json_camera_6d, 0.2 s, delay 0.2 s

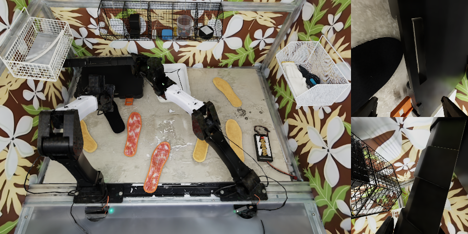R -208 -281 929, -70 -62 36, -33 72 62, 40. L -326 -99 974, -1 -15 99, 10 -98 -15, 79. Camera 871, 2 -52 -85
{"right": {"position": [-0.208, -0.281, 0.929], "rotation": [0.639, -0.312, 0.703, -0.328, 0.716, 0.616], "gripper": 0.040}, "left": {"position": [-0.326, -0.099, 0.974], "rotation": [-0.995, -0.098, -0.026, 0.101, -0.984, -0.147], "gripper": 0.079}}

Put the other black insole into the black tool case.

{"right": {"position": [-0.208, -0.283, 0.925], "rotation": [0.630, -0.329, 0.703, -0.331, 0.706, 0.627], "gripper": 0.036}, "left": {"position": [-0.324, -0.080, 0.933], "rotation": [-0.951, -0.310, -0.021, 0.310, -0.944, -0.116], "gripper": 0.079}}
